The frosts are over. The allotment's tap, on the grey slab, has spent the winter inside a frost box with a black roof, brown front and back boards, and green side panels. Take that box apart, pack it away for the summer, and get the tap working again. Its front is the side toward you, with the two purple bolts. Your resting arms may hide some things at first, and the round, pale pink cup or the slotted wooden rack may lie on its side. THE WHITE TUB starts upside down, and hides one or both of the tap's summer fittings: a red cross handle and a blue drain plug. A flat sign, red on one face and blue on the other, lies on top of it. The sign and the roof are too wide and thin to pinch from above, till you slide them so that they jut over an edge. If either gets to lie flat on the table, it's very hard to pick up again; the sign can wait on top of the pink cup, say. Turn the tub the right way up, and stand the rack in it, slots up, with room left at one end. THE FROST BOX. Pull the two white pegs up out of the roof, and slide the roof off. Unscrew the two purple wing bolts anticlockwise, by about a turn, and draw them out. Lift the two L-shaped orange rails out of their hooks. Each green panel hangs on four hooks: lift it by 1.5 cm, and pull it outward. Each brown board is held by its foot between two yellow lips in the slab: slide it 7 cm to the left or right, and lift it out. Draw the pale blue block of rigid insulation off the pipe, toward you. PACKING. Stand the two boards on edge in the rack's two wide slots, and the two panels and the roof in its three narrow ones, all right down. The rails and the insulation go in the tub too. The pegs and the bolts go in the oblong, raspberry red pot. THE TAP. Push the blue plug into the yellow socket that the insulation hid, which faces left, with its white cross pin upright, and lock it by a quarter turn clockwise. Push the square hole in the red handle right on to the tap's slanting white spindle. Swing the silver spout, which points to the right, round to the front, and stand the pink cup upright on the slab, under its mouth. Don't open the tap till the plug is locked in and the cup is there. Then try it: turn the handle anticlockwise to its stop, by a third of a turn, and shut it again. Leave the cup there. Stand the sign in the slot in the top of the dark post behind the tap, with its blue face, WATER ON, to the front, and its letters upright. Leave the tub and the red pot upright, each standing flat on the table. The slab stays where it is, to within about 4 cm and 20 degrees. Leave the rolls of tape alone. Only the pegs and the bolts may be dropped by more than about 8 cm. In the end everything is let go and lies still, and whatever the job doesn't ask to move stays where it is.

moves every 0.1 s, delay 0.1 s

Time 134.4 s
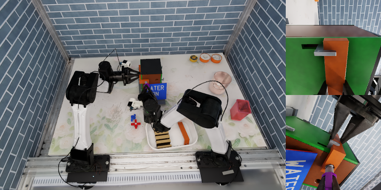C556 R503672382492500600456411496008 L495672402600500508500400500023

R500500497497500547493
R500500496497500559493
R501500495496500569493
R501499495496500575493
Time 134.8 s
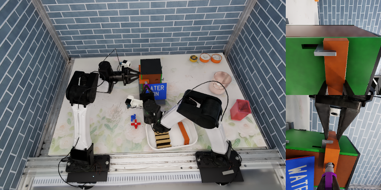C556 R503672380492500600501400500008 L495672402600500508500400500023

R502498495496501579493
R502497495496501581493
R502495495497501581493
R503494495497501581493
